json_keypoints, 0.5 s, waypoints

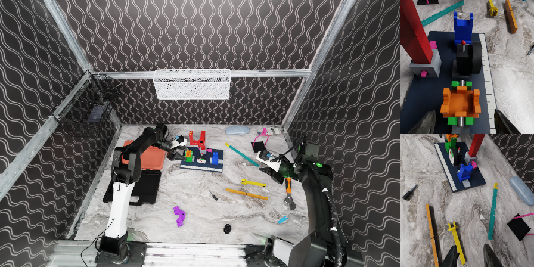R 298 -287 224, 52 54 -66, 84 -47 27, 29. L 462 78 73, -11 -84 -52, -99 10 6, 66. Camera -82 -44 870, 66 4 -75, 3 -100 -3
{"right": {"points": [235.7, -352.1, 302.7, 277.7, -275.4, 217.0, 318.7, -298.5, 230.3]}, "left": {"points": [475.1, 179.1, 135.5, 419.1, 82.0, 75.0, 504.4, 73.8, 70.1]}}

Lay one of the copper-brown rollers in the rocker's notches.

{"right": {"points": [235.6, -351.9, 302.9, 277.7, -275.3, 217.2, 318.3, -298.2, 230.4]}, "left": {"points": [449.0, 224.1, 170.7, 415.4, 121.7, 102.5, 500.3, 134.3, 96.2]}}
